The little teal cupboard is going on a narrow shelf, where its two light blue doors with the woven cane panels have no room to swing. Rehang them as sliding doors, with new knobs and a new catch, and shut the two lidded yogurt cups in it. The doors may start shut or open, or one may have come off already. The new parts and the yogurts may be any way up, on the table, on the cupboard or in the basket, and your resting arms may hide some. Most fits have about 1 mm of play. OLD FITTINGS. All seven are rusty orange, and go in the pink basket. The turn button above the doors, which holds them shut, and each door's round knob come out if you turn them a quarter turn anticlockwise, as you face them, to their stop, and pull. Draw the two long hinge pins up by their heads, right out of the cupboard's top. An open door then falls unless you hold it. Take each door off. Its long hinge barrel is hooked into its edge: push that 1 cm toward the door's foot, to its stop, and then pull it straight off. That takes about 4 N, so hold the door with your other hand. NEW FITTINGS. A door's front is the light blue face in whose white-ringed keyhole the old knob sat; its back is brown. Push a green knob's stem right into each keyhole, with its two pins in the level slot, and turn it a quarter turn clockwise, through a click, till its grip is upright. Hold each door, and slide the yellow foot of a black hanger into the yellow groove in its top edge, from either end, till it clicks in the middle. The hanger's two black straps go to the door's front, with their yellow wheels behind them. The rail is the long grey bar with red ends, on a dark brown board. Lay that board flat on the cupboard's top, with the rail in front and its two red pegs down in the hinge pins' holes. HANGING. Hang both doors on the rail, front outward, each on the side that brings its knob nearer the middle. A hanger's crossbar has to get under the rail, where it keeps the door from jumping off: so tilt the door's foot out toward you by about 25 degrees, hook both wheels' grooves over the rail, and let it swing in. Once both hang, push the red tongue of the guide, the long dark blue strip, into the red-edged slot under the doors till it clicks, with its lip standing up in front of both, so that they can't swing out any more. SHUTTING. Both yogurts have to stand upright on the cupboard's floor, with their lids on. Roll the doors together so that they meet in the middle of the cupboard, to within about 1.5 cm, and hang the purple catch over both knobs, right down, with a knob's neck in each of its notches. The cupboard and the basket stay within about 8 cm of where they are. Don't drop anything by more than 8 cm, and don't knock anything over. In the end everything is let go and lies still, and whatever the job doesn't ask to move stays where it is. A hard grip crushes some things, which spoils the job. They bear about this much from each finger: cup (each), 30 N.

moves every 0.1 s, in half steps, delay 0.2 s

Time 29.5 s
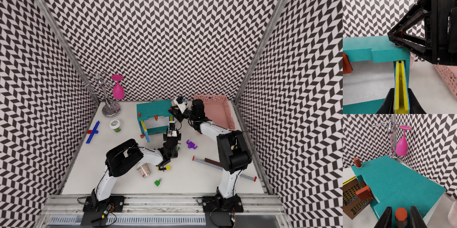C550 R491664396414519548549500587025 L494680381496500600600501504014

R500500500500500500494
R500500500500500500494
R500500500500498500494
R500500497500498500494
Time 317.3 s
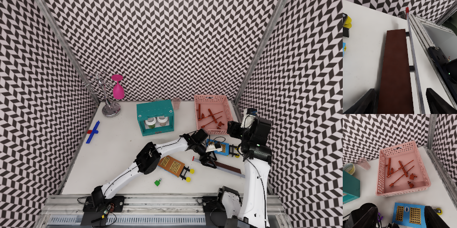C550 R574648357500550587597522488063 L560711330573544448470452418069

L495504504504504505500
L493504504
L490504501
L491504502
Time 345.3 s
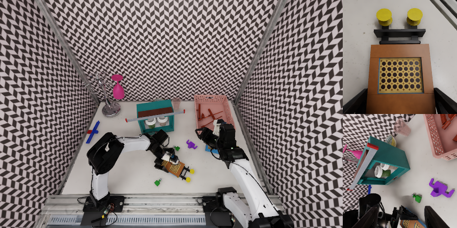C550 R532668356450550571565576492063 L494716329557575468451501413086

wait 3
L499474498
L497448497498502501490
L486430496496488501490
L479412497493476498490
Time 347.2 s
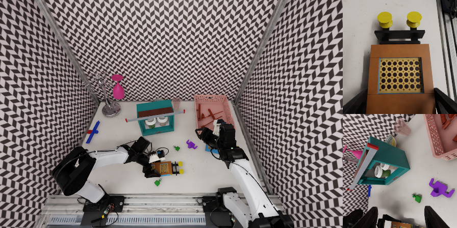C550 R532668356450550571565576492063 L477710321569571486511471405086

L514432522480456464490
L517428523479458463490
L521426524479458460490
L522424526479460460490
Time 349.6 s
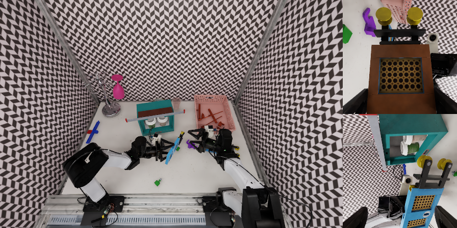C550 R518672353415520548515598487090 L497687342596518521515403518086

R488526486490490513500 L516426528511494472490
R490532485489492512500 L515428527512494474490
R491532484488492510500 L515426527512494474490
R490526482491492511500 L515428527512494474490
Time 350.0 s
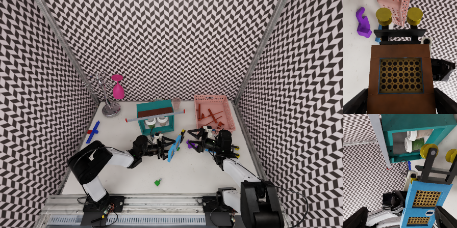C550 R517672353412514546508599485090 L499685345597514522509403524086

R491522484491494508500 L511428522515494474490
R493520485494494505500 L507430518517496477490
R493516485495494504500 L505430512522496479490
R493518485496496501500 L503430510523496481490
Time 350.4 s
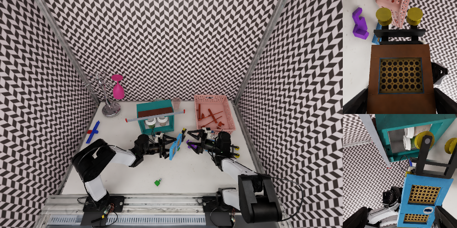C550 R516674353411512544504598482090 L500685347597512523505404529086

R494522484493496501500 L503430510523496481490
R495524485493496501500 L502432512523496481490
R498518488494496500500 L502436512521496482490
R498510494 L501444507518498484490
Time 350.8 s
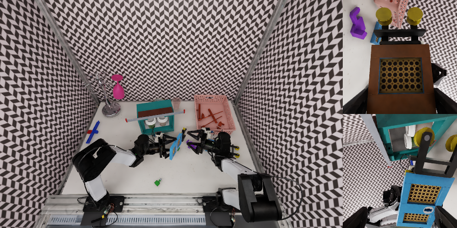C550 R516674352411511543504598482090 L501684347597510523503404528086

R499504496 L498458504514498488490
R499504498 L498470501509500492490
R499504498 L497480500505500496490
R499504498 L497486500
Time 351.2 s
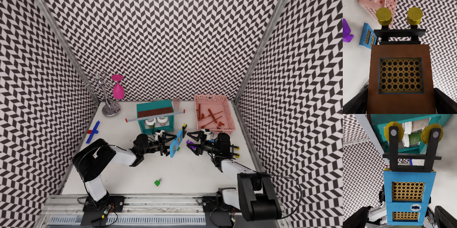C550 R516676351410511542503598481090 L501679348597503525498402522086

L497490500
hold
hold
L500506500
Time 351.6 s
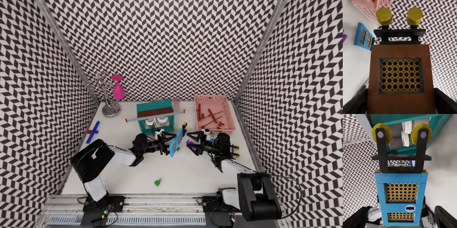C550 R515676351410512542504598481090 L501676348597501525496402520086

L500506500
L500506500
L500506500
L502506499
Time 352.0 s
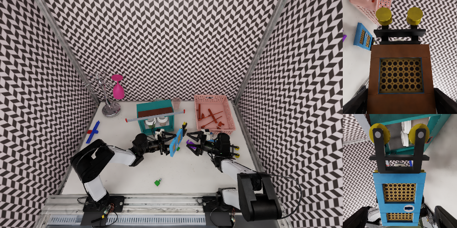C550 R515676351410512542504598481090 L501676348597501525496402519086

L502504499
L500504500
hold
hold
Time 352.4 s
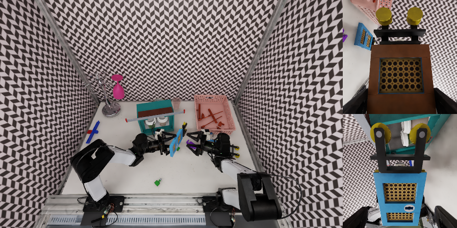C550 R515676351410512542504598481090 L501676348597501525496402520086

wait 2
R494500508500500503500
R486498515
R477498519498498504500
R475492524
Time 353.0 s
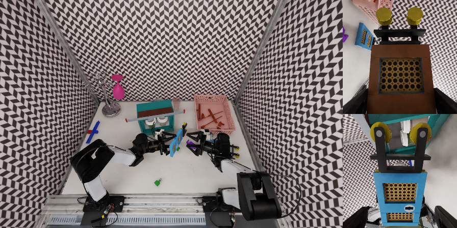C550 R515677351410512541504598480090 L501676348597502525496402520086

R474486528504502505500
R475480529508502503500
R482474528510504505500
R492470525511504504500
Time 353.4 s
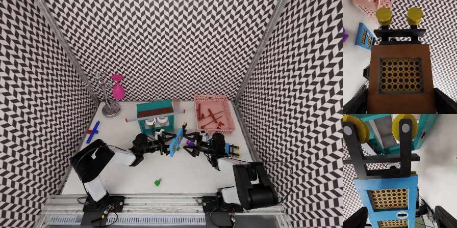C550 R510681351408514537504597474090 L501676348597502525496402520086

R498470523510504502500
R500470518510504502500
R500472518508504503500
R493474519508504503500
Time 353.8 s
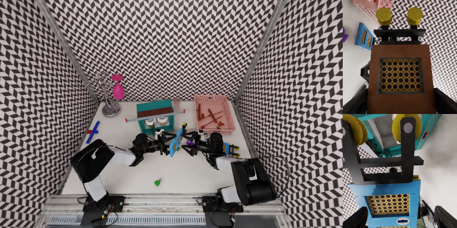C550 R509681352408514538504597475090 L501676348597502525496402520086

R488476520508504503500
R486482517507502502500
R486492515
R486496512
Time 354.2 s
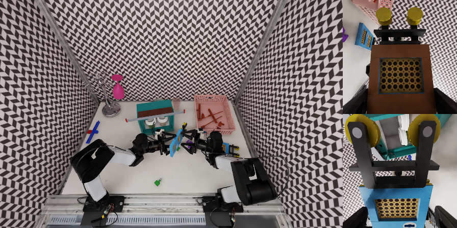C550 R507678354408512539503598478090 L501676348597502525496402520086

R483498511
R485498510 L502500496
R488498505 L503500495
R491496502 L505500490
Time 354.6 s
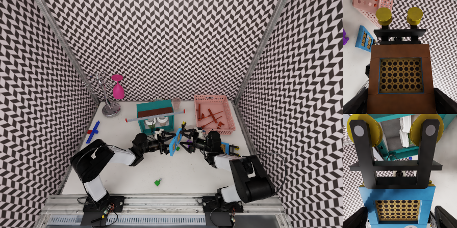C550 R506678356409511540503598479090 L500676350596502527496402520086

R492498499 L507500489
R492498499 L507500489
R492496499 L507500489
R492496499 L505500490
R492498499 L505500490
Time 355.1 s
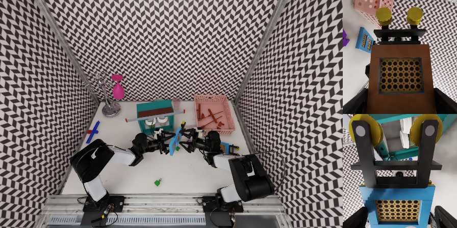C550 R506679356410511541503598479090 L500676350596502528496402521086

R493498498 L505500490
R495498497 L507500489
R495498497 L507500486
R495498497 L507500486
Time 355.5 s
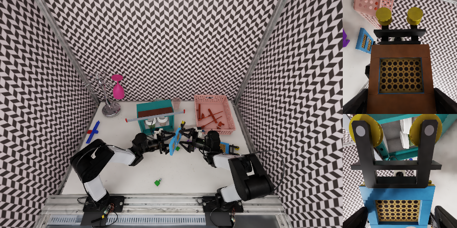C550 R505678357410511541502598479090 L500676351596502528496402521086

R495498497 L507500489
R495498497 L507500489
R495498497 L507500489
R495498497 L507500489
R495498497 L507500486
R500496494500494500500 L507500489
R503494492500492500500 L507500489
R509494492499492498500 L505500488
R515494490499492498500 L507500486
R513494491502494499500 L507500486
R512494492 L507500489
R512494495 L503500492
